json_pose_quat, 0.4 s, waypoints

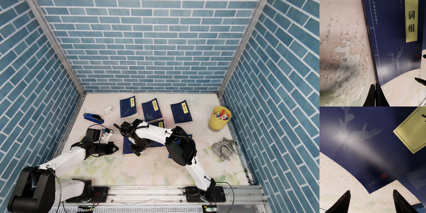R 224 32 45, -4 -7 -100, 75 -66 2, 66. L 233 190 47, 33 -53 -78, -8 -84 54, 0. Camera -134 -58 887, 64 -1 -77, -1 -100 1
{"right": {"position": [0.224, 0.032, 0.045], "rotation": [0.023, 0.910, 0.412, -0.030], "gripper": 0.066}, "left": {"position": [0.233, 0.190, 0.047], "rotation": [0.285, 0.943, 0.007, 0.171], "gripper": 0.000}}

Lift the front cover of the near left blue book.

{"right": {"position": [0.221, 0.036, 0.038], "rotation": [0.019, 0.905, 0.423, -0.036]}, "left": {"position": [0.229, 0.188, 0.042], "rotation": [0.293, 0.942, 0.008, 0.162]}}
